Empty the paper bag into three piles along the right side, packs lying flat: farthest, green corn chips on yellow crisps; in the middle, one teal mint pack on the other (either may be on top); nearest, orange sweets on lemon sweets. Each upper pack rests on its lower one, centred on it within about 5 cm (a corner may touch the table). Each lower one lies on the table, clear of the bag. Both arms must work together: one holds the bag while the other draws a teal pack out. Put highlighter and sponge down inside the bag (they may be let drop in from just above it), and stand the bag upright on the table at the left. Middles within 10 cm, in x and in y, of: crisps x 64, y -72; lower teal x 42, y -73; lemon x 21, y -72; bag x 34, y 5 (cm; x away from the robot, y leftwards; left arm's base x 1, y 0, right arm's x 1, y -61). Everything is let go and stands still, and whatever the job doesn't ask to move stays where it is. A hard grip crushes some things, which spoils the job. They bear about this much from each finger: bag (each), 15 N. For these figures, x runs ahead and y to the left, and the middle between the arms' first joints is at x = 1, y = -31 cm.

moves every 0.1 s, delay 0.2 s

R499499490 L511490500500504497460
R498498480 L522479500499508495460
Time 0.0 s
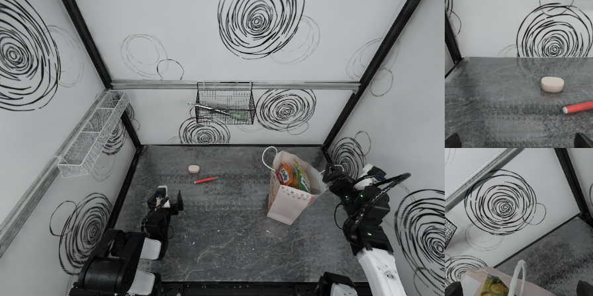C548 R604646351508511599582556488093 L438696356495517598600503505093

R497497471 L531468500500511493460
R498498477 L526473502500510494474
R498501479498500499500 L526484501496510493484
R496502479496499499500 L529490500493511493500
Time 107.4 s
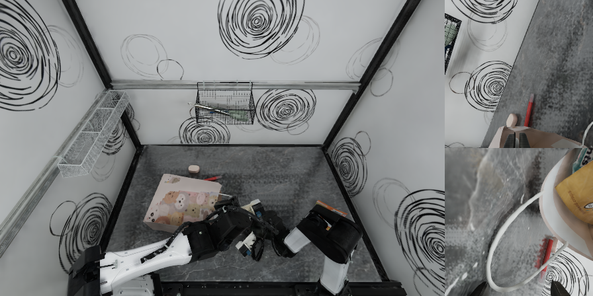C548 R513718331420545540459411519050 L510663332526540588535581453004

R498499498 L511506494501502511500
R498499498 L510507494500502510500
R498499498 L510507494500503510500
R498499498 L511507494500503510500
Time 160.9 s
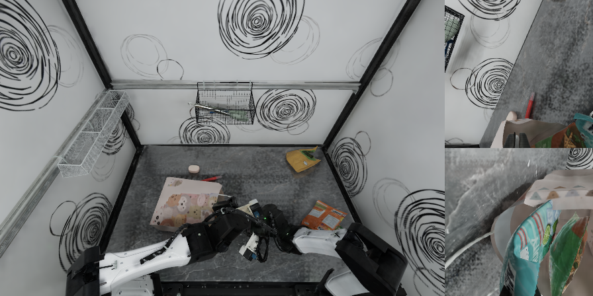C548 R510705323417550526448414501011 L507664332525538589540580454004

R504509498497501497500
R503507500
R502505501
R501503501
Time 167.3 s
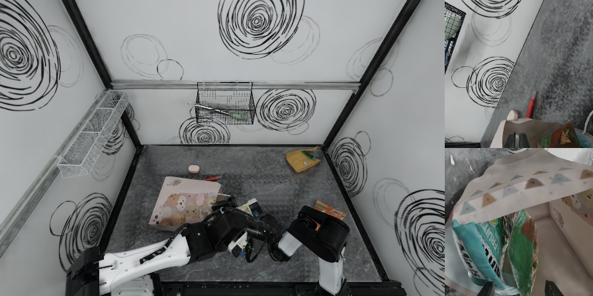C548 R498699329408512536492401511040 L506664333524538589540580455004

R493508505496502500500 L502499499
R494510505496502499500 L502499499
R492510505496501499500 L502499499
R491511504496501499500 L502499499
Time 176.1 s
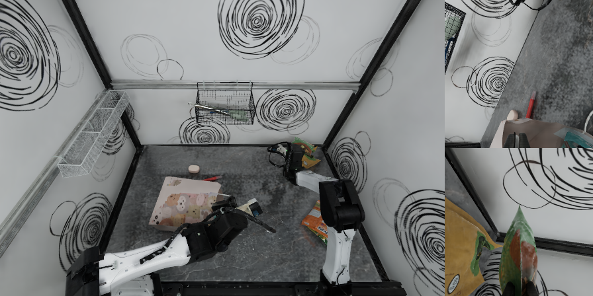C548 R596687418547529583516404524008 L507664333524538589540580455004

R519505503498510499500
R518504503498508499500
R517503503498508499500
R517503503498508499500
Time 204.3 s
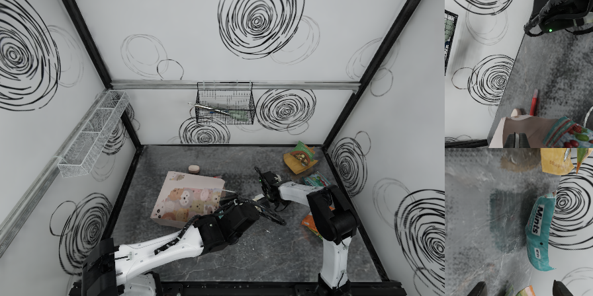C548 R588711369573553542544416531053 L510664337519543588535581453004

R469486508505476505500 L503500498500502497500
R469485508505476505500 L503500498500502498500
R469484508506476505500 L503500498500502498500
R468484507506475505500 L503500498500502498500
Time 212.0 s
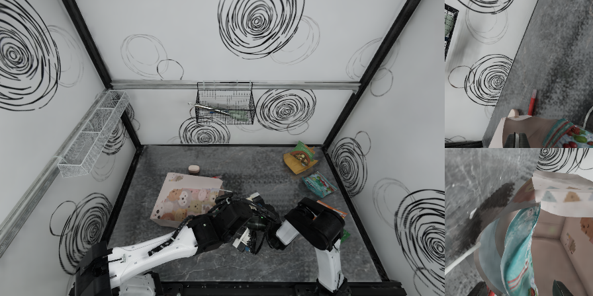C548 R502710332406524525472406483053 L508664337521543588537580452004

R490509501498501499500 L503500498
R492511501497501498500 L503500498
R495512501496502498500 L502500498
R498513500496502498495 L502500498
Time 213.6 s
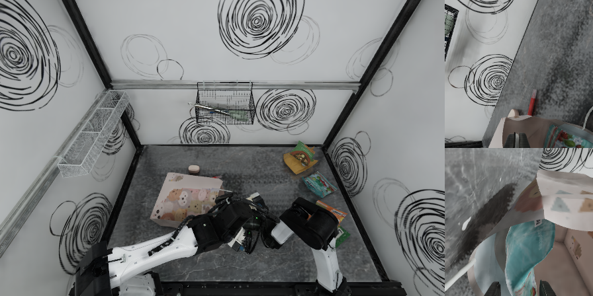C548 R497712333407525526470406484029 L508664337521543588537580452004

R499500500500500500494 L502500498
R499499500500500501494 L502500498
R499500500500500500494 L502500498
R500501500500500500494 L502500498
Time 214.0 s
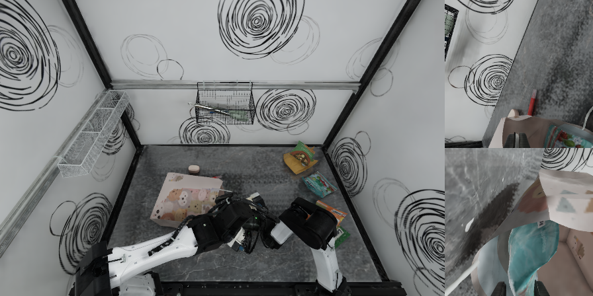C548 R497712334407525526470406485021 L508664337521543588537580452004

R500501499500500500494 L502500498
R500501499500500500494 L503500498
R500501499500500500495 L502500498
R500502499500499500495 L502500498
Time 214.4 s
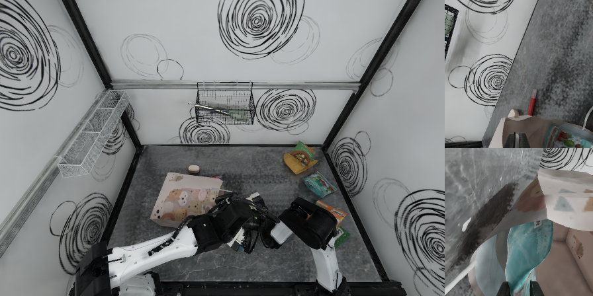C548 R497712334407525526471406485015 L508664337521543588537580452004

R500501499500499500495 L502500498
R500501499500499499495 L503500498
R500501499500499499507 L502500498
L502500498
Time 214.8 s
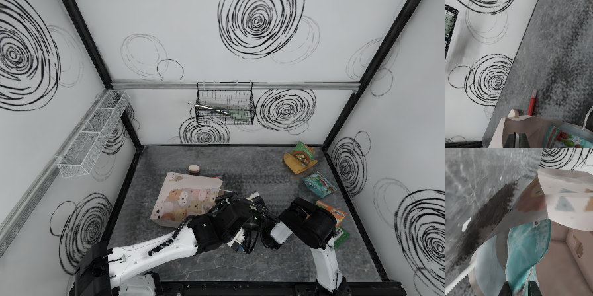C548 R497712334407524526471405485012 L508664337521543588537580452004

L503500498
L502500498
L502500498
L502500498
R500501499500500500531 L502500498
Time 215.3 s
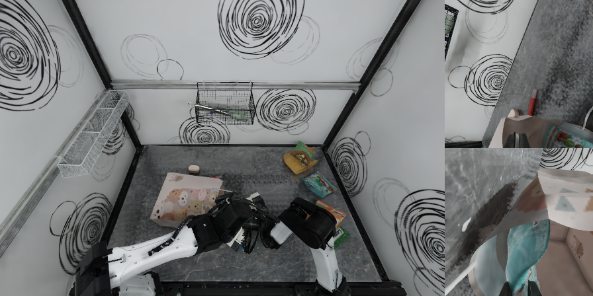C548 R497712334407524526471405485012 L508664337521543588537580452004

R501501498500500500531 L502500498
R500499499500500500518 L502500498
R500497500 L502500498
R500497500 L502500498
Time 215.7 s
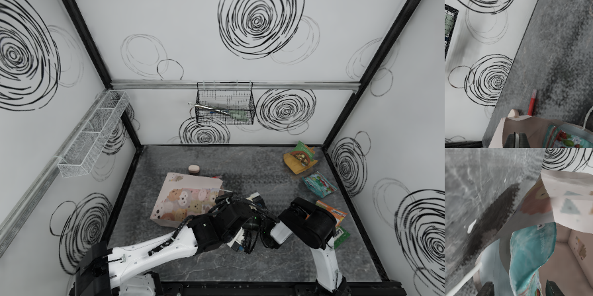C548 R497713334407526526470406485042 L508664337521543588537580452004

R500496500 L502500498
R500496500 L502500498
R500496500 L502500498
R500496501 L503500498
R500495501 L502500498
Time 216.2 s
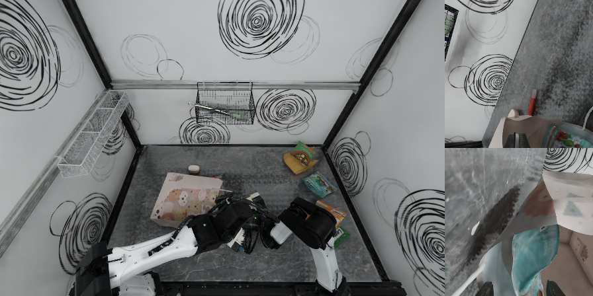C548 R497713333407527525469406486043 L508664337521543588537580452004

R500495502 L502500498
R500496501 L502500498
R500496502 L502500498
R500497501 L502500497
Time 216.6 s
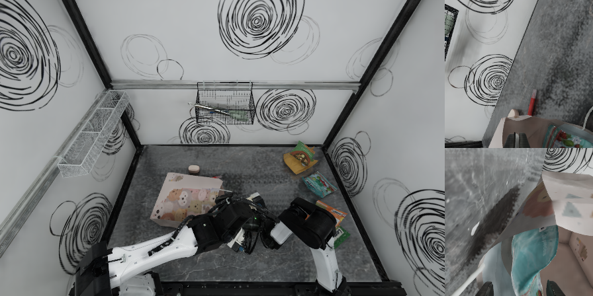C548 R497713333407526525470406485043 L508664337521543588537580452004

R500498501 L502500498
R500498501 L502500498
R500498501 L502500498
L502500498
L502500498
L502500498
L502500498
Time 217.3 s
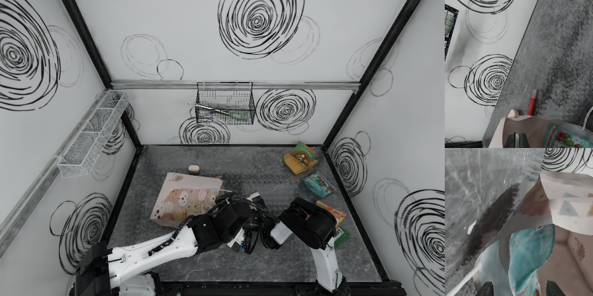C548 R497713333407525526470406485043 L508664337521543588537580452004

L502500498
L502500498
R493501503500499500500 L502500498
R486502506501499500500 L503500498
R486502506 L503500498
R484507506500498499500 L502500498
R487515505499499497500 L502500498
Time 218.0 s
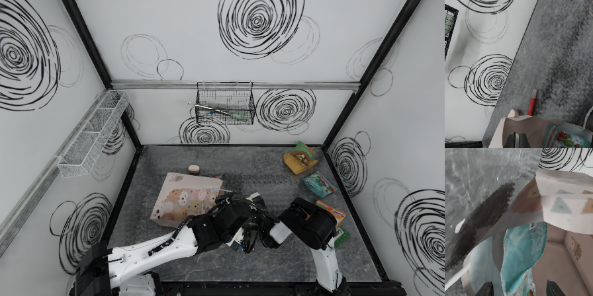C548 R495710334406523526472406483043 L508664337521543588537580452004

R487516506499499496500 L502500498
R489516505499499496500 L502500498
R493513502499499496495 L502500498
R495511499499499497495 L502500498
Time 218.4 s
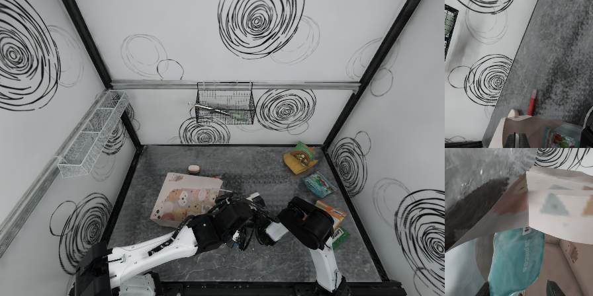C548 R491709336406522526473406481043 L508664337521543588537580452004

R496508497499498497495 L502500498
R496504497500498498495 L502500498
R496504497500498498495 L503500498
R496502498500498498495 L502500498
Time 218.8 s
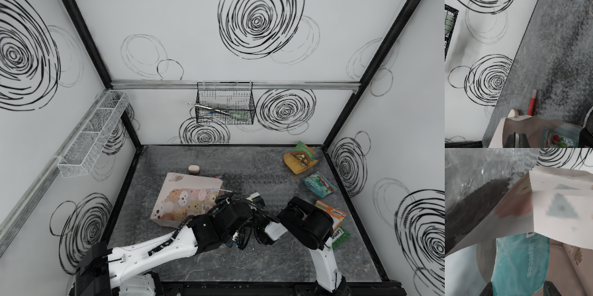C548 R490710337406524526471406483037 L508664337521543588537580452004

R496501498501498499495 L502500498
R496499499501498499495 L502500498
R496498499502498500495 L502500498
R496497499502498500495 L502500498
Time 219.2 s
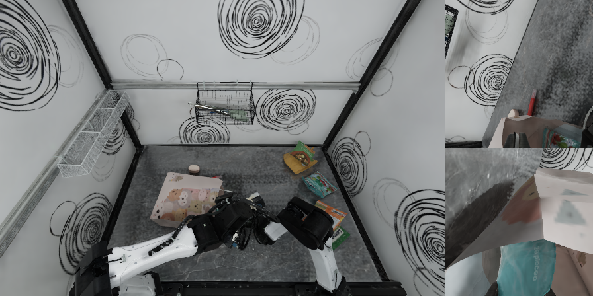C548 R490711336407525525470406484029 L508664337521543588537580452004

R496497499502498500495 L502500498
R496496499502498500495 L502500498
R496496499502499500495 L502500498
R496495499502499501495 L502500497
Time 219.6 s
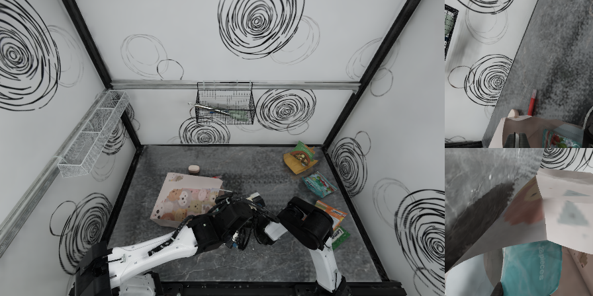C548 R490712336407526525470406484021 L508664337521543588537580452004

R497495499502499501495 L502500498
R498496500502499501495 L502500498
R499497500501500500495 L502500498
R499497500501500500495 L502500498
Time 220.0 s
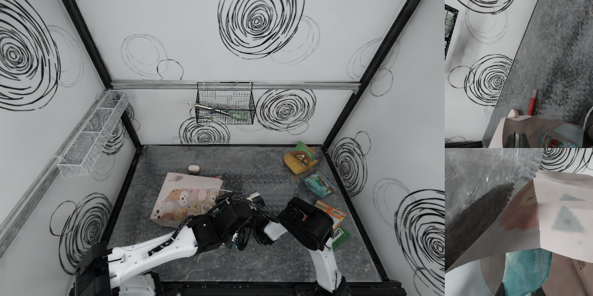C548 R490711336406526524470406483017 L508664337521543588537580452004

R500498500500500500495 L502500498
R500500500500500500508 L502500498
L502500498
L502500498
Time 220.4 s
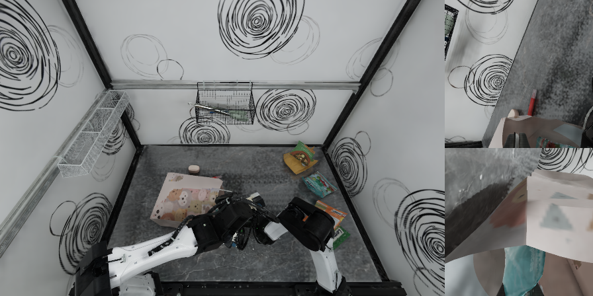C548 R489710336406525524470406482015 L508664337521543588537580452004

L502500498
L502500498
L502500498
L502500498
L502500498
L502500498
L502500498
L502500498
L502500498
L502500498
L502500498
R503497501502504501500 L502500498
R507493502505508502500 L502500498
R510489503507512503500 L502500498
R513485504509514504500 L502500498
R518479504510515505500 L502500498
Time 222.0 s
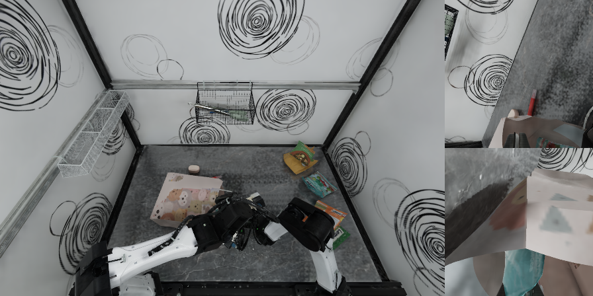C548 R489710336407524527470406481015 L508664337521543588537580452004

R523475504511515506500 L502500497
R531470500510513507500 L502500497
R537466497510510508500 L502500498
R542465495508508508500 L502500498
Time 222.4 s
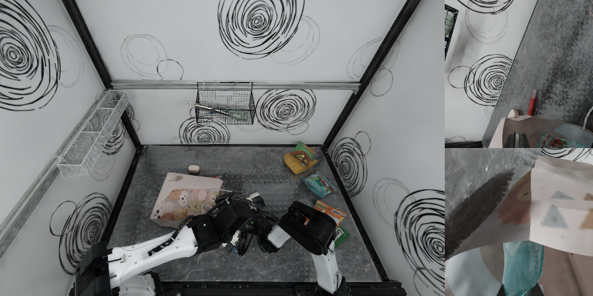C548 R494708334410522538468407479015 L508664337521543588537580452004

R544465495507506507500 L502500498
R537470498506505506500 L502500498
R536473496505505506500 L502500498
R538478493504505505500 L502500497
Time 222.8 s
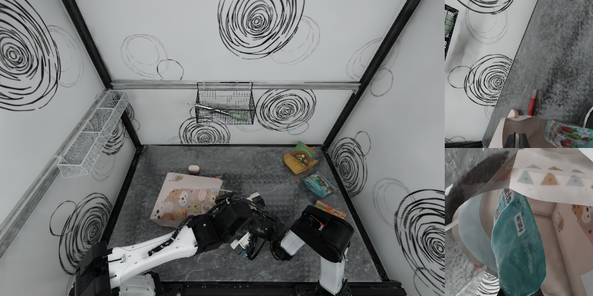C548 R506702332413518546470407478015 L508664337521543588537580452004

R540482493503505504508 L502500498
R542482495501505504500 L502500498
R543484496500504503500 L502500498
R542488494498502502508 L502500498
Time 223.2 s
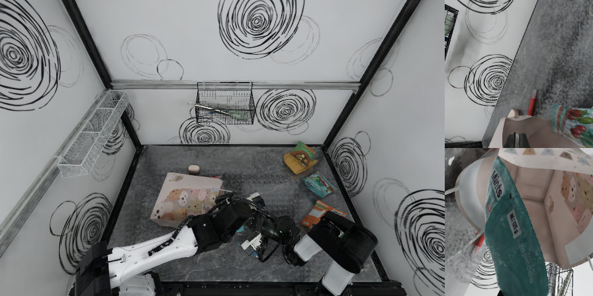C548 R518696330415514550471407476013 L508664337521543588537580452004

R539493503494506500500 L502500498
R536501511488509499500 L502500498
R500500500500500500508 L502500498
R500500500500500500500 L502500498
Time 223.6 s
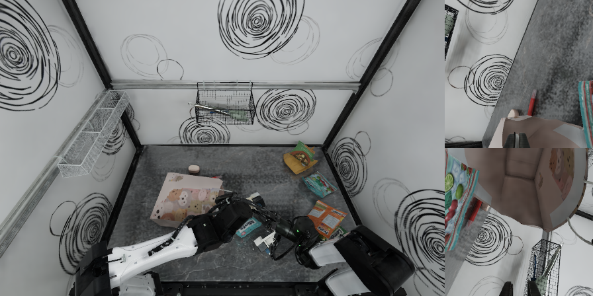C548 R531687332418507557474407474011 L508664337521543588537580452004

R496503498 L502500498
R506494504502503501508 L502500498
R506495504501503501500 L502500498
R505500503 L502500498
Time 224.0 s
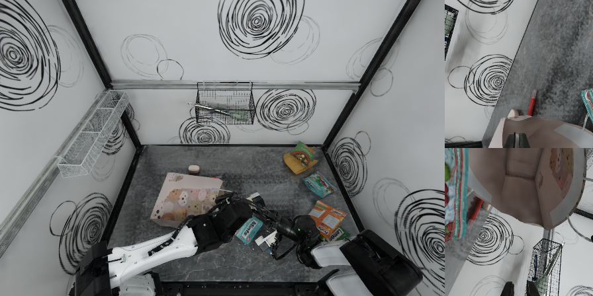C548 R530687331417508556474407474009 L508664337521543588537580452004

R505500503500502500508 L502500498
R505500503 L502500498
R504501503 L502500498
R502501501500501500508 L502500498
